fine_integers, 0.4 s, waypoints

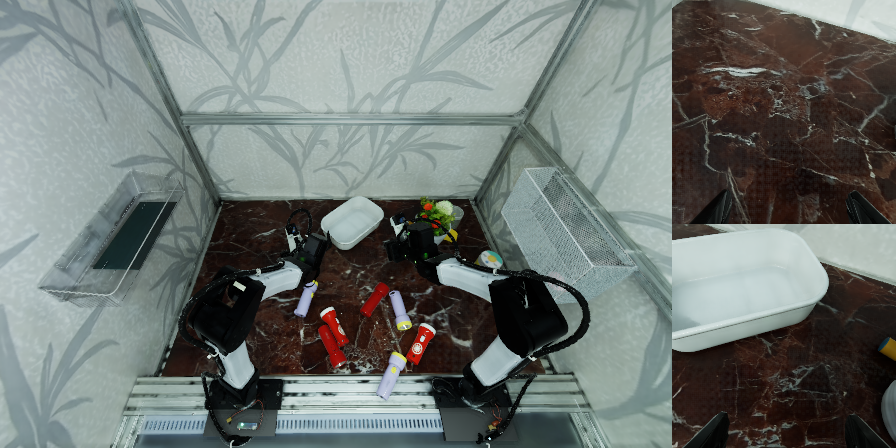R 435 -144 118, 78 26 -57, 36 -93 7, 67. L 413 192 98, 76 33 -56, 42 -91 4, 67. Camera -120 63 882, 64 -1 -77, -1 -100 0
43478,-14373,11818,-26394,-5538,-13931,6708,41323,19198,9794,-25701,-5941,-13789,6697

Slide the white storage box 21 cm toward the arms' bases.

57414,-13274,10367,-24775,-9212,-10430,4815,42786,8005,11239,-24578,-8751,-9775,4788
